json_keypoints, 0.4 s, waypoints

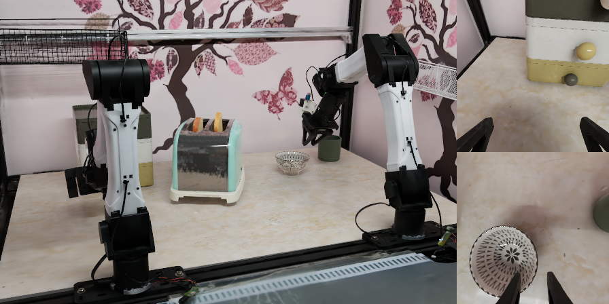R 476 -319 100, 48 14 -87, 7 -99 -12, 30. L 389 329 81, 92 6 -38, 8 -100 3, 94. Camera -784 407 488, 90 -33 -28, -34 -94 0
{"right": {"points": [419.0, -335.9, 203.9, 474.6, -294.0, 102.9, 478.1, -343.9, 96.7]}, "left": {"points": [277.7, 321.3, 126.7, 393.2, 272.0, 83.2, 383.9, 385.7, 79.3]}}

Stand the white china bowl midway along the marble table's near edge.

{"right": {"points": [426.6, -335.4, 179.0, 481.7, -294.2, 77.6, 485.1, -343.4, 71.6]}, "left": {"points": [277.8, 321.4, 126.8, 393.3, 272.1, 83.5, 384.0, 385.7, 79.6]}}
